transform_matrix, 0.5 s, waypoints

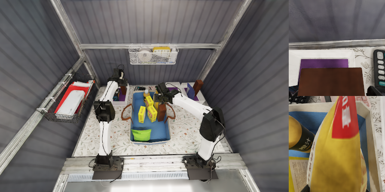R 440 -69 160, 58 9 -81, 2 -99 -10, 50. L 644 266 163, 70 -1 -71, -3 -100 -2, 67. Camera -50 61 797, 63 -1 -77, -2 -100 -1
right matrix: 0.814 0.024 0.580 0.440 -0.038 -0.995 0.094 -0.069 0.579 -0.098 -0.809 0.160; gripper: 0.050
left matrix: 0.711 -0.029 0.702 0.644 -0.035 -0.999 -0.006 0.266 0.702 -0.021 -0.712 0.163; gripper: 0.067

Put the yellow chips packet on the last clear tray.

right matrix: 0.832 0.025 0.554 0.428 -0.045 -0.993 0.112 -0.073 0.553 -0.118 -0.825 0.252; gripper: 0.042
left matrix: 0.723 -0.033 0.690 0.585 -0.038 -0.999 -0.009 0.261 0.690 -0.020 -0.724 0.219
